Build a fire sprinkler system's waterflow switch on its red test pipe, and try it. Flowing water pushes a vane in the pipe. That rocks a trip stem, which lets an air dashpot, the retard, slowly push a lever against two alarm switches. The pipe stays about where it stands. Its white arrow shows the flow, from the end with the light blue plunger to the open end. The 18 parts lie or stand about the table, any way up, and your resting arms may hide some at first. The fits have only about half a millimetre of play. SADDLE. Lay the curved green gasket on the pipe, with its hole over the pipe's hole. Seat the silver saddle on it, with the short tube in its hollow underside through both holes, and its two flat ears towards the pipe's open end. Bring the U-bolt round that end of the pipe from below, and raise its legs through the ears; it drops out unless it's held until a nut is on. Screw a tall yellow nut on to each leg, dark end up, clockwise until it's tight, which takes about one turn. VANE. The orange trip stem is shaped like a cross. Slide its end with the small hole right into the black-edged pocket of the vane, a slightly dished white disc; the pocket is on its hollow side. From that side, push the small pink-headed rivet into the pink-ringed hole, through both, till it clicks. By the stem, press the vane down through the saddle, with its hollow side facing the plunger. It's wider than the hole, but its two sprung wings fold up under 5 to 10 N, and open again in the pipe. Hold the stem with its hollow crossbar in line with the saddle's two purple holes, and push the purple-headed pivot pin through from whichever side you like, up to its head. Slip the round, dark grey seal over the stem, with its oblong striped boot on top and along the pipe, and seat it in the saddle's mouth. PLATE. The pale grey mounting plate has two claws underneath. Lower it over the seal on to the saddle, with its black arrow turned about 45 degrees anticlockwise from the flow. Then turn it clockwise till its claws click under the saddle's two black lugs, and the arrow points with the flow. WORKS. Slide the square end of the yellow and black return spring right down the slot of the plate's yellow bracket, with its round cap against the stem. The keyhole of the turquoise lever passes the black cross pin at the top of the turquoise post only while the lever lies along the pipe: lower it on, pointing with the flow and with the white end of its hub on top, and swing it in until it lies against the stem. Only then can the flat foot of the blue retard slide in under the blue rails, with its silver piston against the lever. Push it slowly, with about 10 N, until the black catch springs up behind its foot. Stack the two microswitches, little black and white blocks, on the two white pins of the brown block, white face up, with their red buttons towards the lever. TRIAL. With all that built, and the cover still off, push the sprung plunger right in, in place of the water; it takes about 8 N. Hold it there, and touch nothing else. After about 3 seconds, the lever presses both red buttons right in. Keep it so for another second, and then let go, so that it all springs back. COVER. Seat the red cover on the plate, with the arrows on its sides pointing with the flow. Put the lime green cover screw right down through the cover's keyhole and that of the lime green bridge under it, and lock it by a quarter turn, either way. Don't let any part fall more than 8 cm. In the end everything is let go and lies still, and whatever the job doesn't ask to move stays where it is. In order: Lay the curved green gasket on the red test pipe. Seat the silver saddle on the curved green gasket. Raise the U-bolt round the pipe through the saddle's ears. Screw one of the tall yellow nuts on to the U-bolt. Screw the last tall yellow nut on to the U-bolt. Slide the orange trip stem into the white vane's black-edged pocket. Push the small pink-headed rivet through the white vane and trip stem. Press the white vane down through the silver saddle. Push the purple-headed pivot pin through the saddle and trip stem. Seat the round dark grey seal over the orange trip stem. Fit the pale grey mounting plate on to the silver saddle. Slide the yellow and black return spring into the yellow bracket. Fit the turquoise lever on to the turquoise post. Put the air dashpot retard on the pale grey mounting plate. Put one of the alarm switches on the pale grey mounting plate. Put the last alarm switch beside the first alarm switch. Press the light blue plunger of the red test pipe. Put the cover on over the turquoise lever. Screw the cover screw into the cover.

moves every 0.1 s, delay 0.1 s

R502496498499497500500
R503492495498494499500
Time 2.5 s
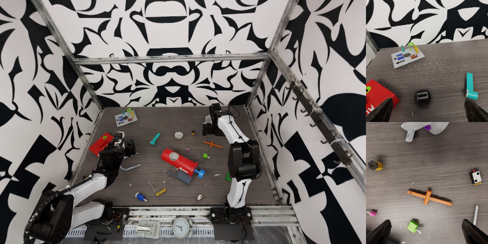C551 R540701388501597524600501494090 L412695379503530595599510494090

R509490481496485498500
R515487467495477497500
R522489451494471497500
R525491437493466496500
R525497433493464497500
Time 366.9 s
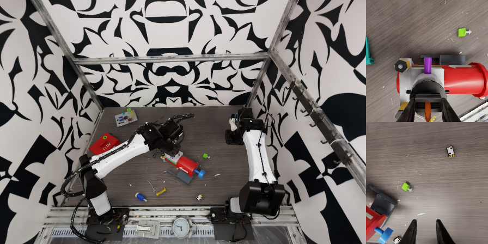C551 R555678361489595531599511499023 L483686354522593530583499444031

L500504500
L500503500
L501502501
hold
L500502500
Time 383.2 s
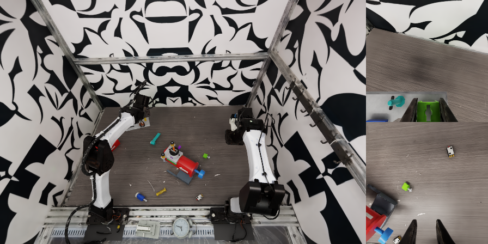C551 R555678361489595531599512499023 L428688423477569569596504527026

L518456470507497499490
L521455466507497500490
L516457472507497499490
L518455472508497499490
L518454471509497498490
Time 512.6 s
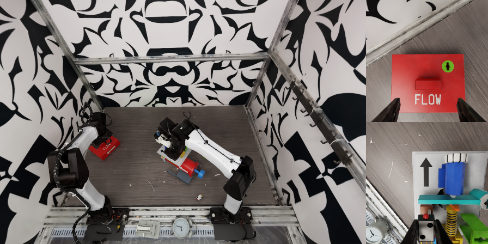C551 R483677343480597511555502583020 L367708382459587526555501583071

R500507500
R500507500
R500507500
R500506500
R500506500
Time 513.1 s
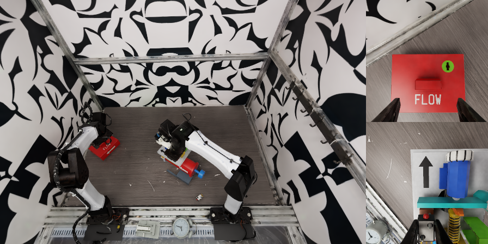C551 R483680343480597511555502583020 L367708382459587526555501583071

R500506500
R500505500
R500504500
R500504500
R500504500
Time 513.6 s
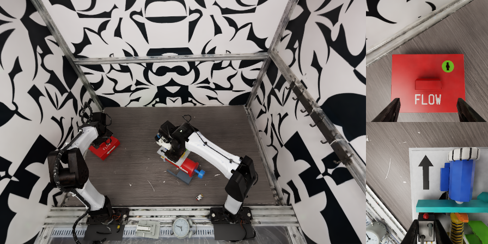C551 R483682343480597511555502583020 L367708382459587526555501583071

R500503500
hold
hold
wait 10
R500502500500500500514
R500502500500500500508
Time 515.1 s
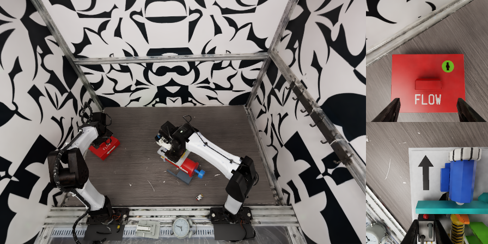C551 R483682343480597511555502583020 L367708382459587526555501583071

R500501500500500500506
R499497501
R500497500
R500497500
R500497500
R500490500
R500484500
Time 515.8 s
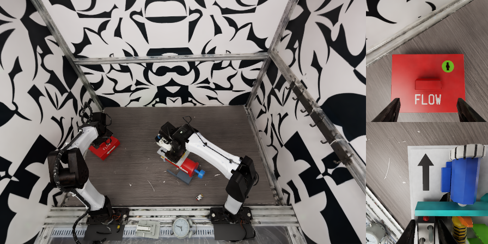C551 R483683343480597511555502583027 L367708382459587526555501583071

R501470500
R502462500500499499500
R507463491499490496500
R513470481498482492500
R525492462497470489505
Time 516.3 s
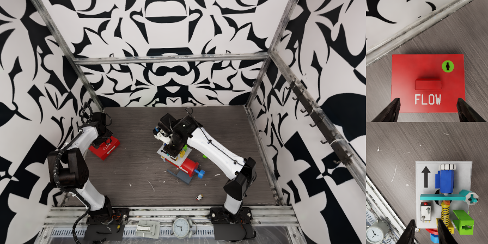C551 R482668344476596514553500585027 L367708382459587526555501583071

R532507449497461488505
R537526441498457489506
R538530439499455493500
R533537444500457497505
R526542452500459499500
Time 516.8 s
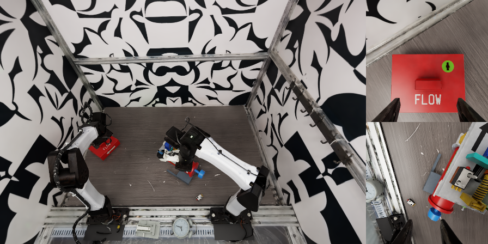C551 R496674325487599503510498599035 L367708382459587526555501583071

R521549459499461501500
R518553464499463502500
R516557469499466503500
R513559473499468504500
R509558482499472504500
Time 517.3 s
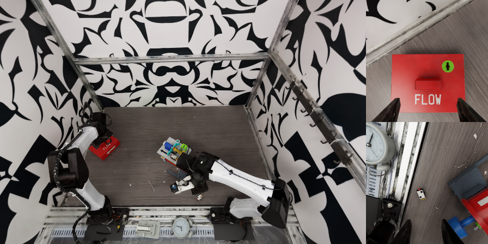C551 R508696308493600496466501594037 L367708382459587526555501583071

R506556489499476505500
R500542496499482506500
R496530499500486506500
R493514501500491506500
R494507500499495505500
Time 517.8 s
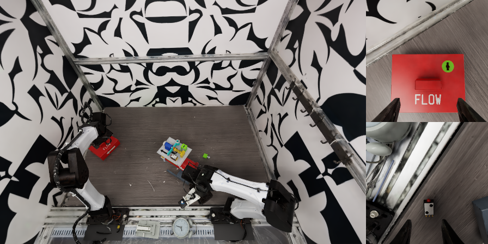C551 R512715305493600494444501583037 L367708382459587526555501583071

R497503498498497503500
R500503496497498501500
R502503494496499500500
R503503494496499500500
R503503495497500499500
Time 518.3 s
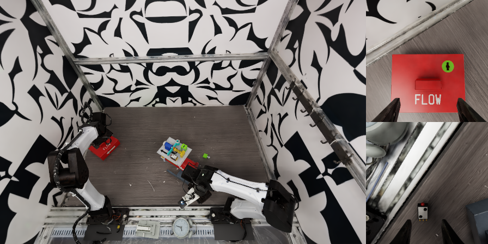C551 R510716306489599495441498581037 L367708382459587526555501583071

R502502496
R501501497
R501501498
R502501499
R502501499
